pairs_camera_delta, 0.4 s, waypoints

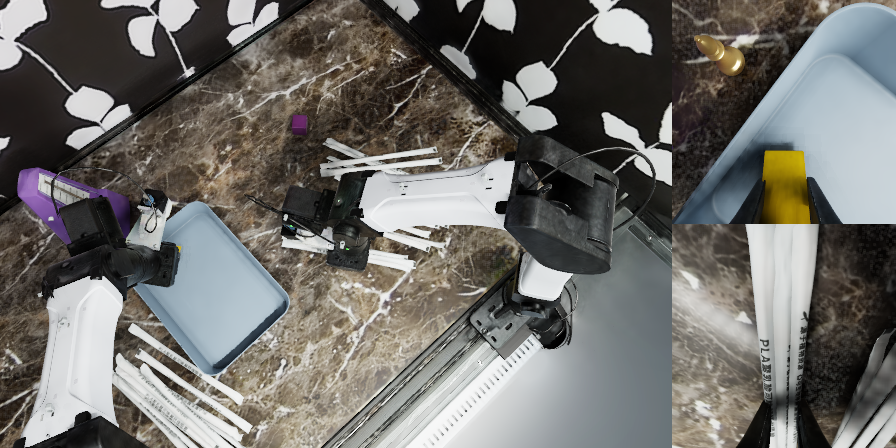R 25 49 788, 1 30 95, 20 -94 29, 21. L -302 57 765, 5 -4 100, 99 16 -4, 28. Camera 781, 0 -30 -96

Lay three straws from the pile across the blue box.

R: position x=+0 y=+0 z=+0 grip=-2 | L: position x=+7 y=+0 z=+3 rotation rx=+0.9 ry=+1.4 rz=+0.8 grip=-7
